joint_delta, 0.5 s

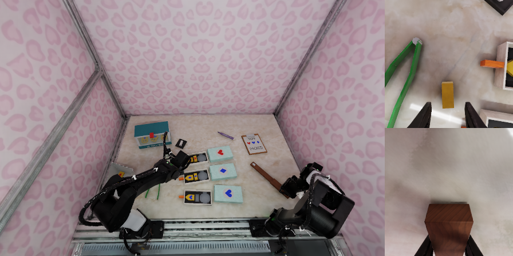R joints -43 79 38 -46 -12 99, 175 -421 19, 17 12 -98, -62 79 -1, 34. L joints -38 85 46 -32 -24 -51, 278 175 55, 48 14 -87, 30 -95 1, 40. Camera -112 66 893, 64 0 -77, -1 -100 0

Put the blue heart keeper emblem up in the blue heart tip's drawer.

R500500500500500500466 L500500503489496500499
